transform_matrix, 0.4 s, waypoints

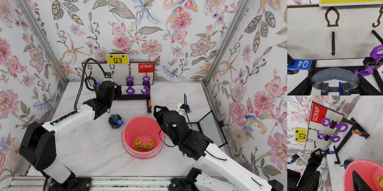R 257 -130 298, 87 31 -39, -23 -43 -87, 55. L 459 124 255, 94 2 -35, 2 -100 -2, 75. Camera -130 -55 880, 64 0 -77, 0 -100 1
right matrix: 0.435 -0.235 0.869 0.257 -0.847 -0.434 0.306 -0.130 0.305 -0.870 -0.388 0.298; gripper: 0.055
left matrix: 0.353 0.016 0.936 0.459 -0.016 -1.000 0.023 0.124 0.936 -0.024 -0.352 0.255; gripper: 0.075

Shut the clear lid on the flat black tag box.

right matrix: 0.347 -0.449 0.823 0.255 -0.873 -0.475 0.110 -0.189 0.342 -0.757 -0.557 0.279
left matrix: 0.338 0.034 0.941 0.462 0.005 -0.999 0.034 0.123 0.941 -0.006 -0.338 0.263; gripper: 0.033
